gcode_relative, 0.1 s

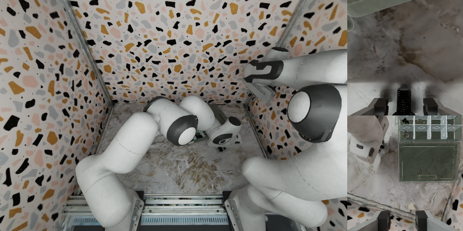R 502 -404 322, 0 1 -100, 94 33 1, 27. L 328 -266 18, -3 -1 -100, -6 -100 1, 38. Camera -131 68 894, 65 -1 -76, 0 -100 1

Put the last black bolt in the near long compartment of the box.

T1 G91 G1 X0.0 Y0.0 Z0.0 A0.0 B0.0 C0.0 S27.7
T2 G91 G1 X-0.9 Y1.9 Z0.6 A0.2 B-0.1 C0.0 S38.7
